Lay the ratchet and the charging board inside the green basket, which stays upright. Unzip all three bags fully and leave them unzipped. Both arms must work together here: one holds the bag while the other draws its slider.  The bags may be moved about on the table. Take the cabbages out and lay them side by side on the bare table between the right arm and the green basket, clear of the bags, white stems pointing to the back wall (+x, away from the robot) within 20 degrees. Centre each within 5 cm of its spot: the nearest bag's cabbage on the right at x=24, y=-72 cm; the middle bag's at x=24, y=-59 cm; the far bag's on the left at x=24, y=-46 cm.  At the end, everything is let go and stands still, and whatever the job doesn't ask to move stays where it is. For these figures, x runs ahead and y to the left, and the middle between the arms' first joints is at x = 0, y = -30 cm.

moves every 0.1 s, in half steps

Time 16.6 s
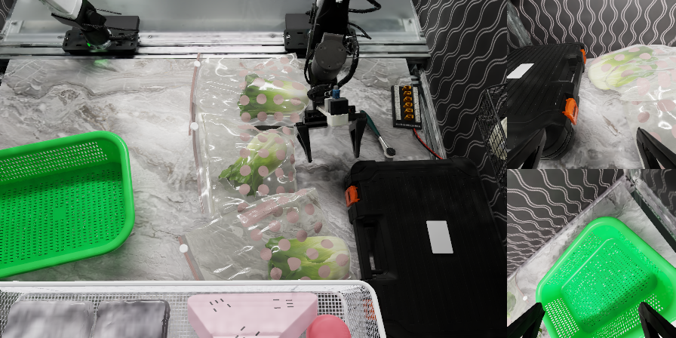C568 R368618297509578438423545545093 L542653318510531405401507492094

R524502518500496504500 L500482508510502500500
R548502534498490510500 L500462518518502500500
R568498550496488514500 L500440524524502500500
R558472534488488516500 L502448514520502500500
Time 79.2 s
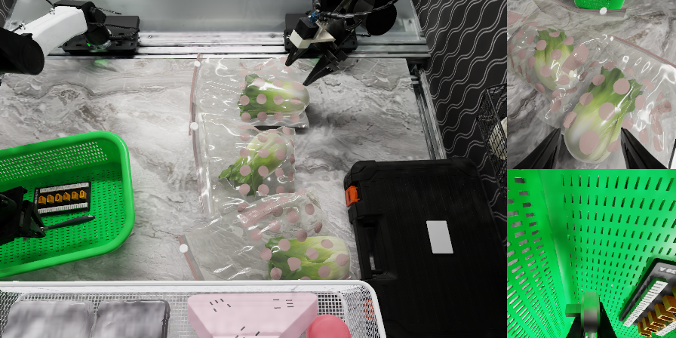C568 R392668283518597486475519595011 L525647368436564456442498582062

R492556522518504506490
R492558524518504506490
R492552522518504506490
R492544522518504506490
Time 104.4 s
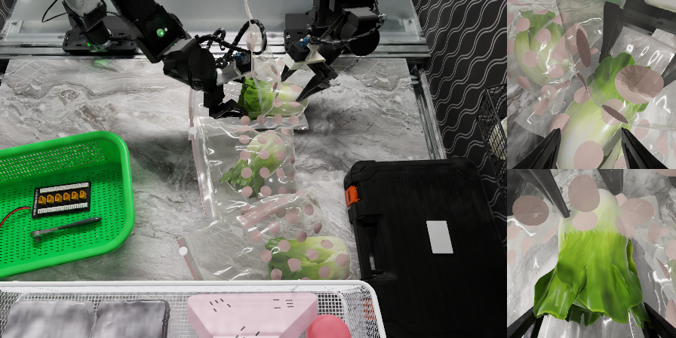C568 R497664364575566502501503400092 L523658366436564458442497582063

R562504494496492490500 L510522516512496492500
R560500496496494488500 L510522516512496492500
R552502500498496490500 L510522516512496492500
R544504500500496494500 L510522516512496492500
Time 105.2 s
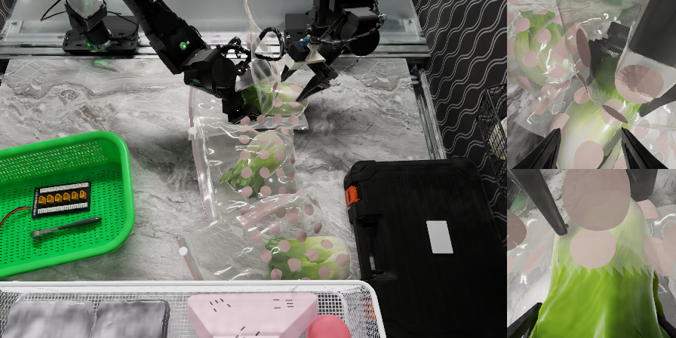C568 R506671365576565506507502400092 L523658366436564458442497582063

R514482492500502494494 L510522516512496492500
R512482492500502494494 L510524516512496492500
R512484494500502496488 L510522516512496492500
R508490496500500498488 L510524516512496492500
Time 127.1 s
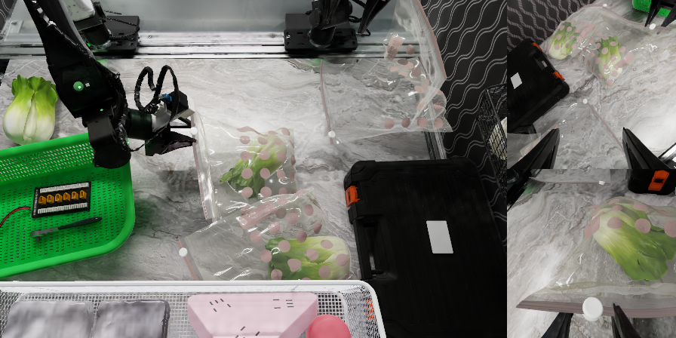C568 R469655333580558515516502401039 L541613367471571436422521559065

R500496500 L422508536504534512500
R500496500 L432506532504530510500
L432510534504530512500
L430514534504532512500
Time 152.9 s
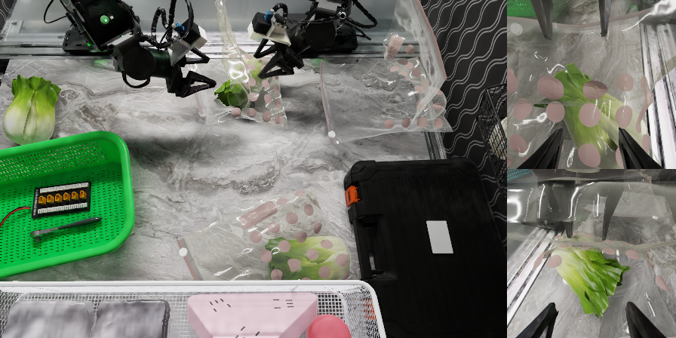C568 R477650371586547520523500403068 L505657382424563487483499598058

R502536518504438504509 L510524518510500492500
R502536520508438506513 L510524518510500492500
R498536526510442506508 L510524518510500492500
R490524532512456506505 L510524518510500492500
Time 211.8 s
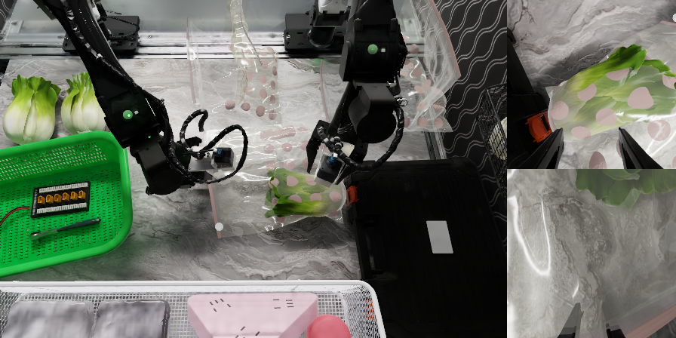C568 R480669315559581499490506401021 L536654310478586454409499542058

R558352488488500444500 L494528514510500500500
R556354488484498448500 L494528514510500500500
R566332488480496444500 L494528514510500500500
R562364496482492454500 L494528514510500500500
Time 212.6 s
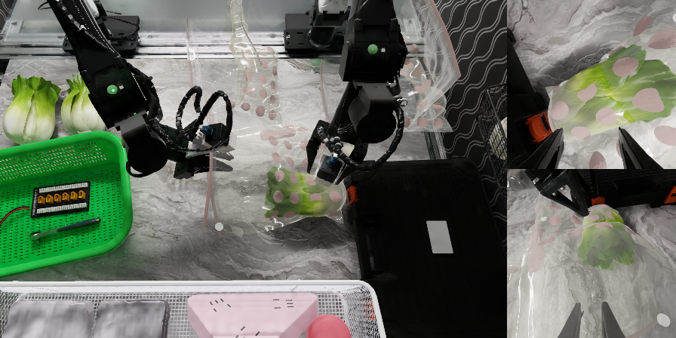C568 R491645313583555493488506401021 L536654310478586454409499542058

R570372514492500462500 L494528514510502500500
R570388520496500470500 L494528514510502500500
R580396518496500478500 L496528514510500500500
R588390512492500482500 L496528514510500500500
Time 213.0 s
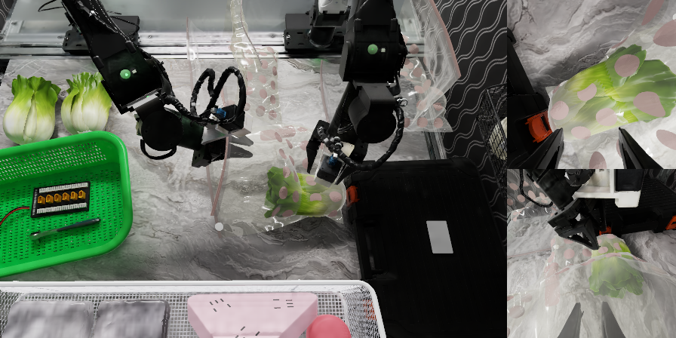C568 R500638316588547494489509401021 L536654310478586454409499542058

R604378506482496480500 L496528514510500500500
R610396507480494482500 L494528514510500500500
R548462498490500492521 L494528514510500500500
R484512488498506502521 L494528514510500500500
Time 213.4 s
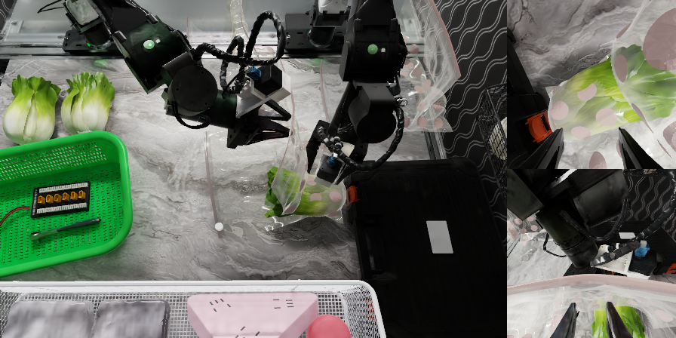C568 R516620318593537496495500400029 L536654310478586454409499542058

R436536478502510508513 L494528514510500500500
R432534464498514510522 L494528514510500500500
R450514460490512508522 L494528514510500500500
R470510466486510508512 L494528514510502500500
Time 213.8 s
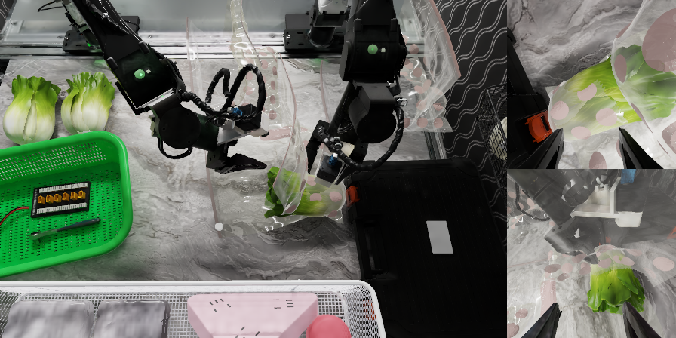C568 R506636314589546493489508401062 L536654310478586454409499542058

R484502478486508506500 L494528514510500500500
R496528476490508512516 L494528514510500500500
R504548468492510516516 L496528514510500500500
R510564462494512520508 L494528514510500500500
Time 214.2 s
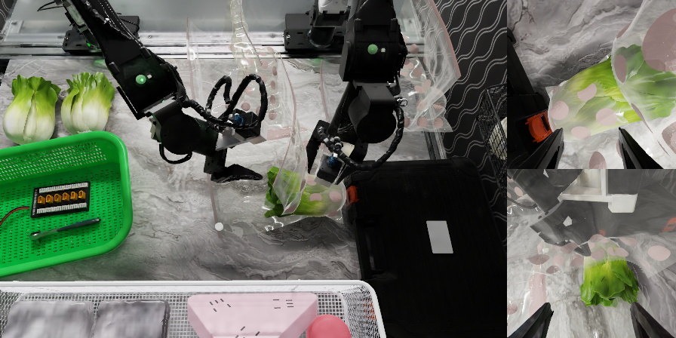C568 R505641312586551490485505401078 L536654310478586454409499542058

R512558466496510518500 L494528514510500500500
R514548472494508516515 L494528514510500500500
R516528476492506512515 L494528514510500500500
R518518476490506508509 L494528514510500500500
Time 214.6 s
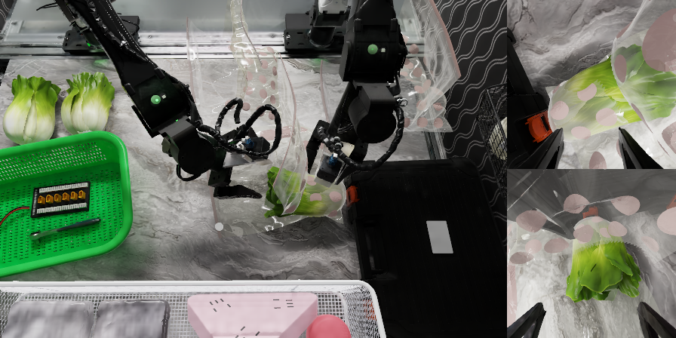C568 R506652308580558488481506402092 L536654310478586454409499542058

R516516478490506508500 L494528514510500500500
R514514480492504508500 L494528514510502500500
R514510480492504506500 L494528514510502500500
R512504482492502504500 L494528514510500500500
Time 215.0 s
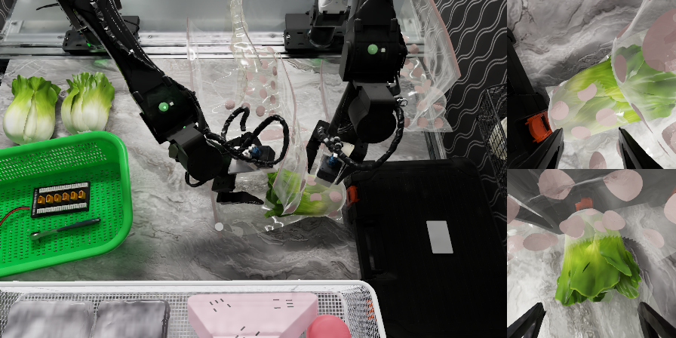C568 R507656307578561487480505402092 L536654310478586454409499542058

R512504486492502504500 L494528514510500500500
R512504486492502504500 L496528514510500500500
R514504484492502504500 L494528514510500500500
R512500488492502504500 L494528514510500500500
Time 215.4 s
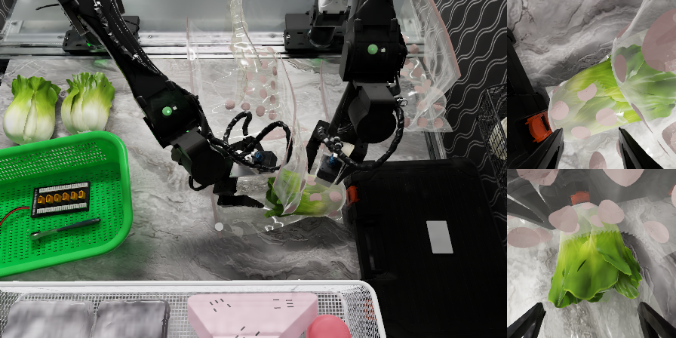C568 R507658306577563486479505402092 L536654310478586454409499542058

R512494490492502502500 L494528514510500500500
R510488492492500500500 L494528514510500500500
R510488490492500500500 L494528514510500500500
R510486490492500500500 L494528514510502500500
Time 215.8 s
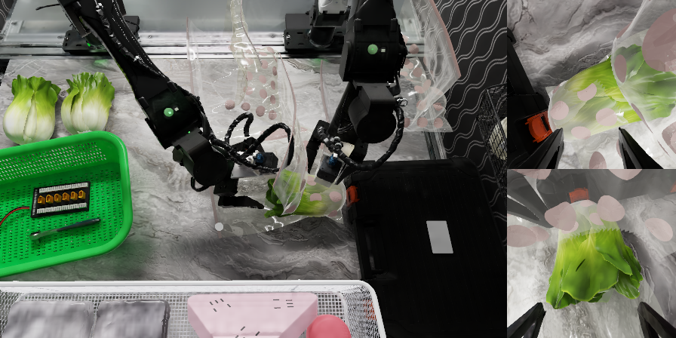C568 R508659306576564486478505403092 L536654310478586454409499542058

R510486490492500500500 L494528514510502500500
R508490494492500500500 L496528514510500500500
R506496496 L494528514510500500500
R502500498 L494528514510500500500
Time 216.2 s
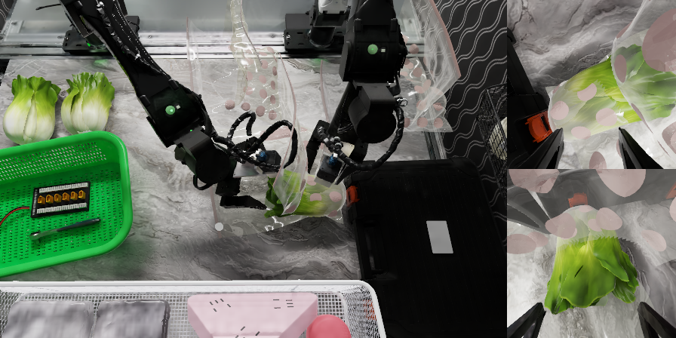C568 R509658305576563484478502402092 L536654310478586454409499542058

L494528514510500500500
L496528514510500500500
L494528514510500500500
L494528514510500500500
L496528514510500500500
R518514496500494498500 L494528514510500500500
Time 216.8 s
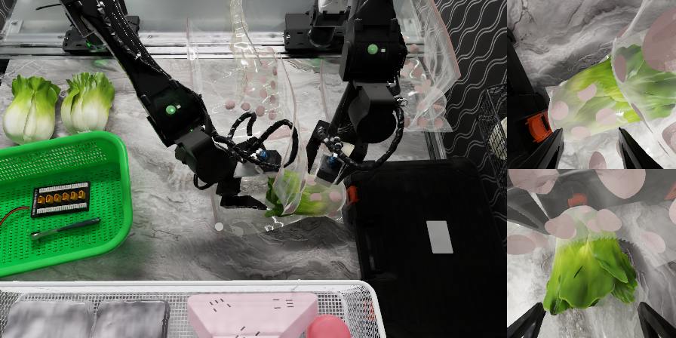C568 R509658304576563484478501402092 L536654310478586454409499542058

R536530494502488498500 L494528514510502500500
R550540492500488498500 L496528514510500500500
R550544502504488498500 L494528514510500500500
R534532514506490500500 L496528514510500500500
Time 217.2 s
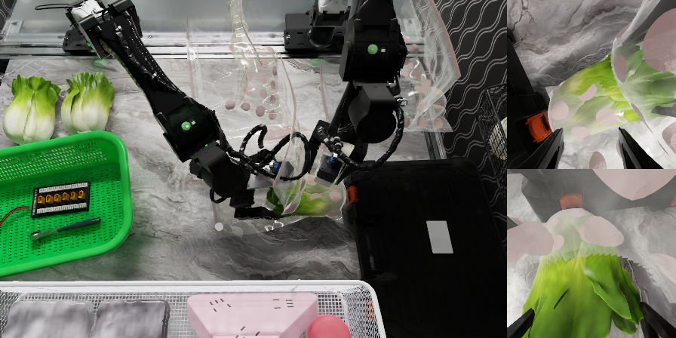C568 R516663301577561485482499402092 L536654310478586454409499542058

R530516510502492496500 L496528514510500500500
R526510506500496496500 L494528514510500500500
R526508502498496494500 L494528514510500500500
R524506500498498494500 L496528514510500500500
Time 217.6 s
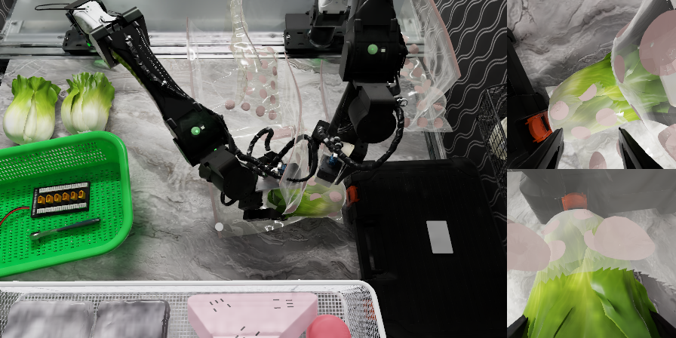C568 R519666301578561486484498401092 L536654310478586454409499542058

R522506502498498494500 L496528514510500500500
R520504504498498494500 L494528516512500500500
R518502504498498494500 L496528514510500500500
R516504506 L496528516512500500500
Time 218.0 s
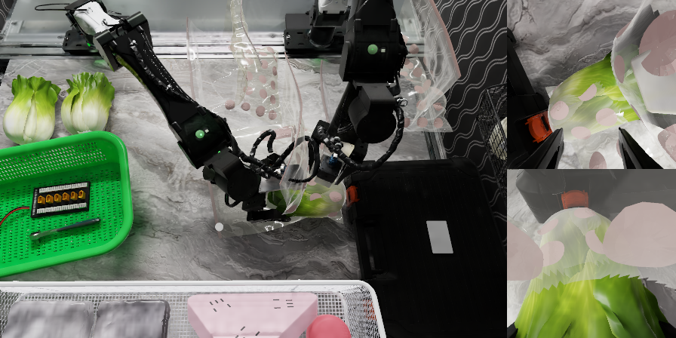C568 R521668301579560486485497401092 L536654310478586454409499542058

R518506506 L494528516510502500500
R516506508 L494528516510500500500
R514506508 L496528516512500500500
R512502508502500496494 L496528516512500500500
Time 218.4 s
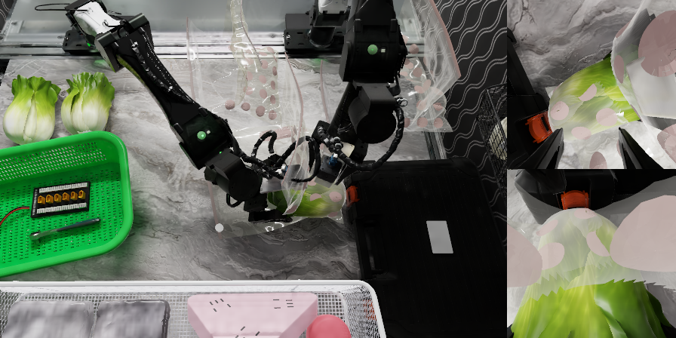C568 R522669301579559486485496401092 L536654310478586454409499542058

R510502508502500496494 L496528516512500500500
R510502508502500496488 L496528516512500500500
R508500508502500498488 L496528516512502500500
R506498506502500498488 L496528516512500500500
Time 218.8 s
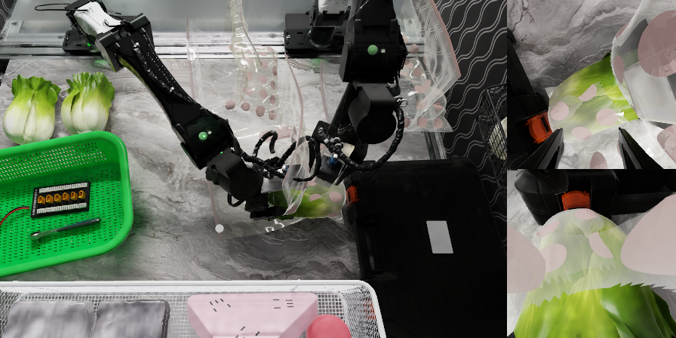C568 R522670301580558485485496401078 L536654310478586454409499542058

R504498506502500498488 L496528518512500500500
R504498506502498500488 L496528518512500498500
R502498506502498500488 L496528518512500498500
R502498506502498500494 L496528518512502500500
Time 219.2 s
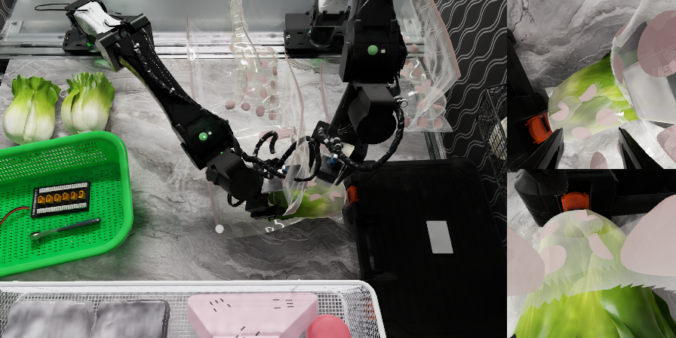C568 R523670301580558485485496401075 L536654309478586454409499542058

R502498506502498500494 L494528518512502500500
R502498506502498500494 L494528518512502500500
R502498506502498500504 L496528518512500498500
R502498506 L496528518512500498500
R502498504 L496528518512500500500
R502496504 L494528518512502500500
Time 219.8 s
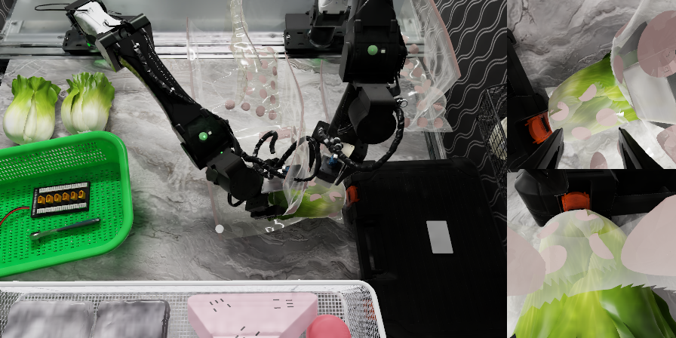C568 R523670301580558486485497401075 L536654309478586454409499542058

R502498504 L494528518512502500500
L494528518512502500500
L496528518512500500500
L496528518512500498500
L496528518512500498500
R504498502 L496528518512500500500
L494528518512502500500
L494528518512502500500
L494528518512502500500
R480488504498498498490 L496528518512502500500
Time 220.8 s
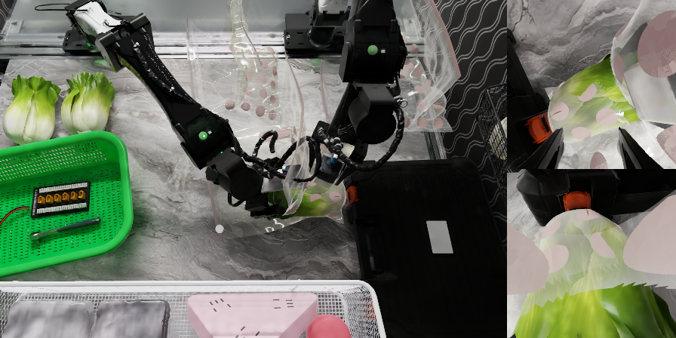C568 R523670302580558486485498401075 L536654309478586454409499542058

R458480508496496496490 L496528518512500498500
R430474510498496500490 L496528518510500498500
R404468504 L496528518512500500500
R392460487504502506490 L494528518512502500500
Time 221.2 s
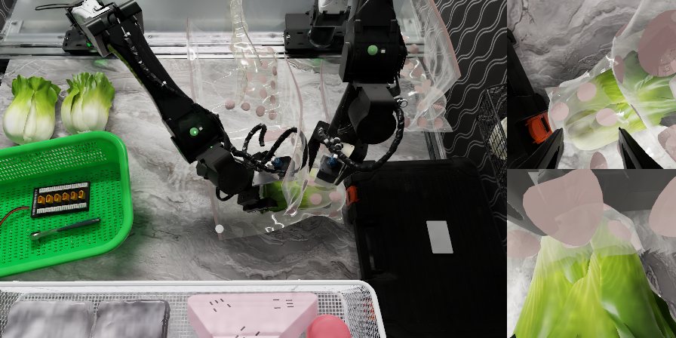C568 R518669305582557489488498401075 L536654309478586454409499542058

R388450475502504504490 L494528518512502500500
R406452472500506504490 L494528518512502500500
R408436466498510502490 L496528518512500500500
R410422464496512502490 L496528518512500498500
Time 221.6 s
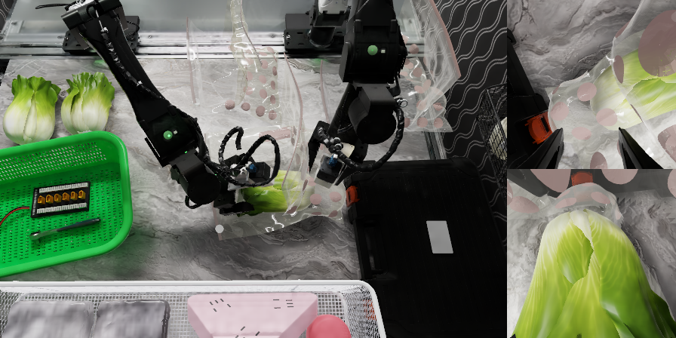C568 R505667303580559491487502401075 L536654309478586454409499542058

R420424468496512502490 L496528518512500498500
R420408466494518500490 L496528518512500500500
R416400464496524502490 L494528518512502500500
R418384470494526500490 L494528518512502500500
